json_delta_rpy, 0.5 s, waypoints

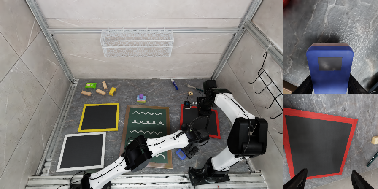R 340 -346 121, 25 -4 -97, 95 -18 25, 77. L 138 -219 35, 5 -18 -98, -87 -50 4, 53. Camera -111 69 898, 62 -7 -78, -11 -99 1

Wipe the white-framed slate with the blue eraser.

{"right": {"position": {"x": 1.1, "y": -0.1, "z": 0.8}, "rotation": {"roll": 0.0, "pitch": -0.3, "yaw": -0.1}, "grip": 0.84}, "left": {"position": {"x": -0.1, "y": 0.3, "z": 2.4}, "grip": 0.85}}
